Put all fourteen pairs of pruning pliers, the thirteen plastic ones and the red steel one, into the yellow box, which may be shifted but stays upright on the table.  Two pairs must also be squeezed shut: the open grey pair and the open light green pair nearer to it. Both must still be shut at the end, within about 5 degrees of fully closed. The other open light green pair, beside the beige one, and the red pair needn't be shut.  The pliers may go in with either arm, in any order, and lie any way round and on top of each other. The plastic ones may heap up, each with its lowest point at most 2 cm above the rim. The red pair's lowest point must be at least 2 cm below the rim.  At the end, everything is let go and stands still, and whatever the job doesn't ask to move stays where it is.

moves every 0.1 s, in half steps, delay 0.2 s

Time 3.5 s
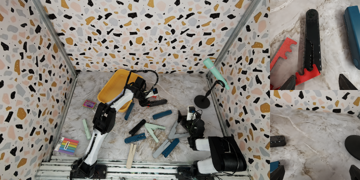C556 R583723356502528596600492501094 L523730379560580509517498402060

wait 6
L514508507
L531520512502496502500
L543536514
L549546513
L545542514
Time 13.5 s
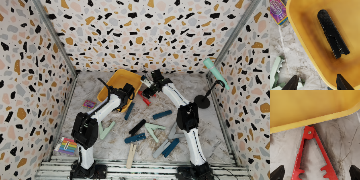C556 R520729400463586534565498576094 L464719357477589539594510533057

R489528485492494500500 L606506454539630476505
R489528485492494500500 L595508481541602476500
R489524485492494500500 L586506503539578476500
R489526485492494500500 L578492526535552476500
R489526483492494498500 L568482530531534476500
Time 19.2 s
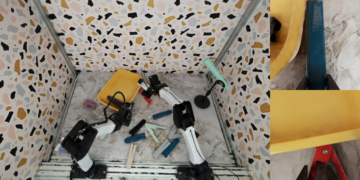C556 R512741405451580536561501579010 L482742355523580556593500462025

R504506498
R504506498
R504506498
R514502491 L510498493
R523500487 L519496489
R533488478 L527480484
R542478470 L529466482
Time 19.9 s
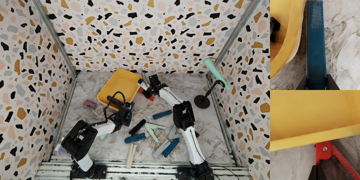C556 R512741405450579537560501580002 L482742355523580556593500463025

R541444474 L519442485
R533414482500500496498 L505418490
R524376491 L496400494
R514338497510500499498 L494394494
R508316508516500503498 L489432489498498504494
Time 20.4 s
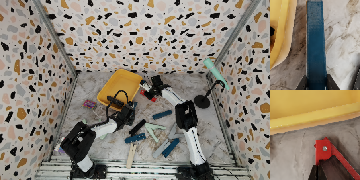C556 R516738401452582531560505579002 L488729355525578557592498462003

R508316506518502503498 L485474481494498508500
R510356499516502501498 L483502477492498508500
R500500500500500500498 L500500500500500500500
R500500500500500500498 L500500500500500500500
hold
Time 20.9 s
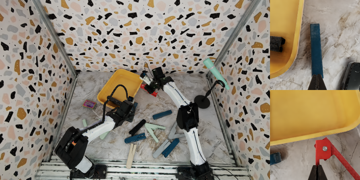C556 R516722402450579535560503580002 L488723355525578557592498462000

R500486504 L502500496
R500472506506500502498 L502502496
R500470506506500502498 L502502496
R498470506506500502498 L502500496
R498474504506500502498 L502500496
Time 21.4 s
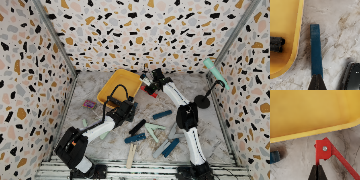C556 R516724402451580534560504580002 L488723355525578557592498462000

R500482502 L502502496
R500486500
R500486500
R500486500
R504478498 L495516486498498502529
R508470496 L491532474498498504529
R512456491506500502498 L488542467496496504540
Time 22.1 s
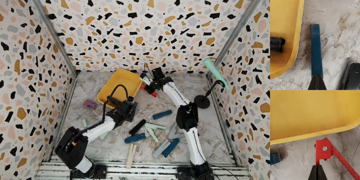C556 R516723403450580534560503580002 L488723355525578557592498462009

R517448485 L488542467496496506523
R521446483504500502498 L491526478500494504522
R523450487 L493514488504494502511
R521466487502500502498 L491512490504494502507
R519482487 L489510491
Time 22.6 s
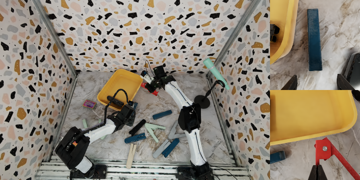C556 R517713401449577538561500580002 L487730349523581554592499462059

R513496489 L492506494
R508500494 L494502496
R508504494 L494500496
R508504494 L494500496
R508504494 L494500496
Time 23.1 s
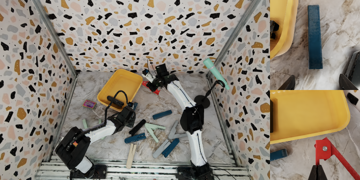C556 R518710400449577539561500579002 L486731349522581555593500463060

R508502496 L494500496
R506500498 L496496500
R504498498 L498494500
L500492502
L500494500
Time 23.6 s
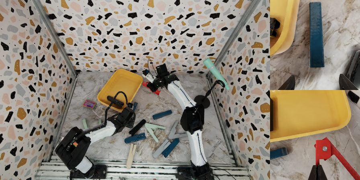C556 R519710400449577538561501579002 L485732348521580556593501464061

hold
hold
hold
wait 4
L509502512500500500488
L515502523500500500488
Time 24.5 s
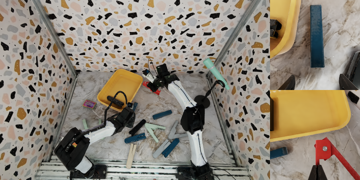C556 R519710400449577538560501580002 L485731348521580556593501464061

L520516535500500500492
L522530545
L521540547
L520542545
L521534547
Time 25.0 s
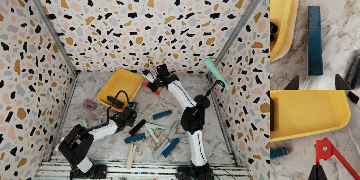C556 R519710400449577538560501580002 L488736351520581555593501464049

L521528549504500496500
L518518543504502494500
L514512537502502494500
L512506527
L509502524
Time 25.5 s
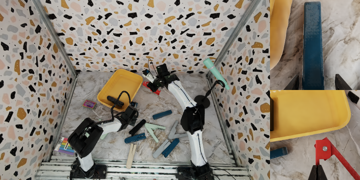C556 R519710400449577538560501580002 L490742356520581555594501465049

L509502518
L507504516
L507504516
L505504516
L505504512500502500460
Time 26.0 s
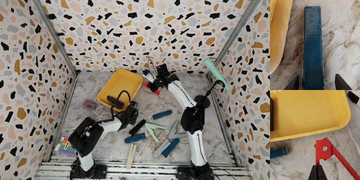C556 R519710400449577538560501580002 L490742357521580556593500464049

L502504506500502500460
L502502502500500500470
L500502500500500500476
L500502500500500500476
L500502500500500500476
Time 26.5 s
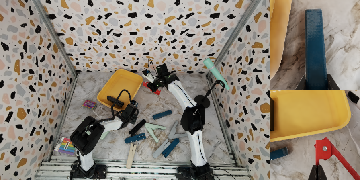C556 R519710400449577538560501580002 L491742359522580556593500464026

L500464500
L498426500
L498388500
L498360498
L494390494
L487442487
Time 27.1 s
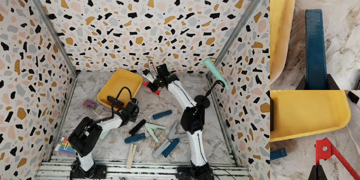C556 R519710400449577538560501580002 L493731360523579556593499463026

L481492479492498506490
L481508479490498509490
L485502485494498504490
L492496492
L496492498
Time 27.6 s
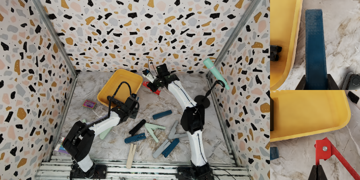C556 R519710400449577538560501580002 L492725359521581555593500463026

L498488500
L500488502
L500490502
L500496502
hold
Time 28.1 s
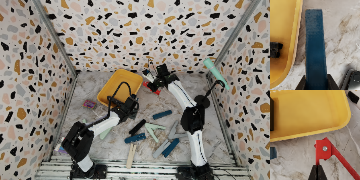C556 R519710400449577538560501580002 L491723359522581555593500464026

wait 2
R527502477498506498498 L500470502
R554504453496510498498 L500438502
R596496419494532494498 L482418531498492500490
R626462415500552494498 L465408564498482500490
R642442416508572494498 L439442591486450501490
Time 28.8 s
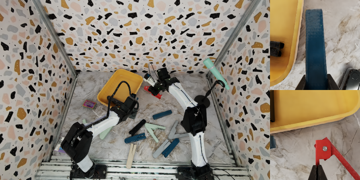C556 R528718387455583532566507575002 L491715362521580556594499466026

R642440422512582493498 L425488600472424504490
R644460418514590495498 L421542596464404508490
R648478416512594495498 L413570587464392510490
R648486416514592497498 L410588569475384511490
R646482420518590499498 L411594561487380515490
